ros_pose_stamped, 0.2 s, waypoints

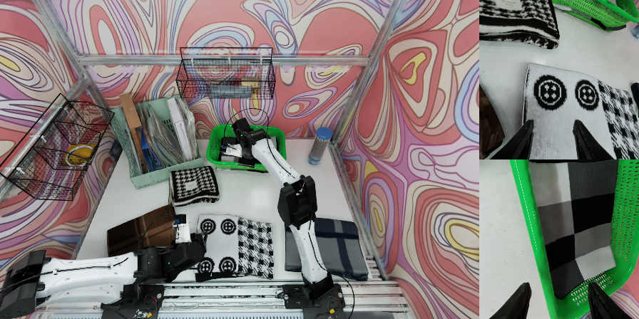R 498 -93 150, 46 0 -89, 87 -20 45, 55. L 173 88 107, 74 -27 -61, -3 -93 37, 41. Camera -116 -60 888, 63 0 -78, 0 -100 -1
right_pose: {position: {x: 0.4977, y: -0.0932, z: 0.1502}, orientation: {x: 0.751, y: 0.615, z: 0.186, w: 0.149}}
right_gripper: {position: 0.0551}
left_pose: {position: {x: 0.1731, y: 0.0879, z: 0.1070}, orientation: {x: 0.896, y: 0.062, z: 0.402, w: 0.177}}
left_gripper: {position: 0.0412}

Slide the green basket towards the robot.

right_pose: {position: {x: 0.4874, y: -0.0909, z: 0.1329}, orientation: {x: 0.740, y: 0.639, z: 0.146, w: 0.150}}
right_gripper: {position: 0.0562}
left_pose: {position: {x: 0.1618, y: 0.1042, z: 0.0976}, orientation: {x: 0.896, y: 0.068, z: 0.411, w: 0.153}}
left_gripper: {position: 0.0422}
